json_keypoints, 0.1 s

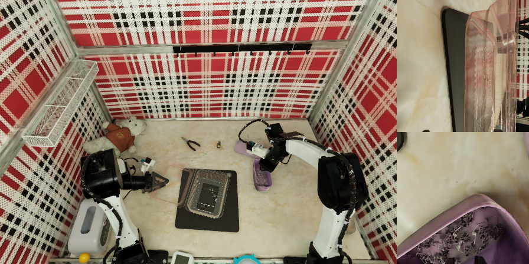R 381 -180 64, 13 19 -97, 81 -59 -1, 16. L 295 261 49, 21 -90 -39, -9 -41 91, 47. Camera -148 64 899, 66 5 -75, 5 -100 -3
{"right": {"points": [365.3, -202.5, 181.4, 365.8, -169.2, 64.6, 395.3, -190.7, 64.3]}, "left": {"points": [269.5, 368.8, 95.5, 292.3, 247.4, 79.5, 298.1, 275.2, 18.4]}}

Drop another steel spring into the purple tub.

{"right": {"points": [361.9, -196.4, 202.0, 364.2, -163.4, 85.2, 392.2, -187.5, 84.8]}, "left": {"points": [269.4, 368.7, 95.4, 292.2, 247.2, 79.8, 297.9, 275.1, 18.2]}}
